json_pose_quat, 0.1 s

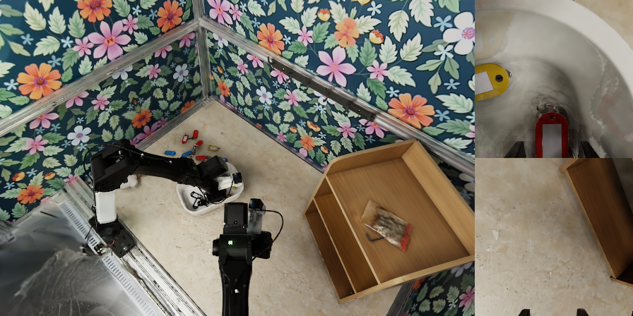R 292 -155 214, 55 -17 -82, 38 -82 43, 33. L 382 102 24, 34 -31 -89, -59 -81 6, 35. Camera 60 -259 1010, 41 37 -83, 67 -74 0
{"right": {"position": [0.292, -0.155, 0.214], "rotation": [0.162, 0.918, 0.255, 0.256], "gripper": 0.033}, "left": {"position": [0.382, 0.102, 0.024], "rotation": [0.099, 0.926, -0.293, 0.214], "gripper": 0.035}}

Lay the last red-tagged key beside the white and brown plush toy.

{"right": {"gripper": 0.034}, "left": {"position": [0.387, 0.099, 0.015], "rotation": [0.097, 0.928, -0.291, 0.212]}}
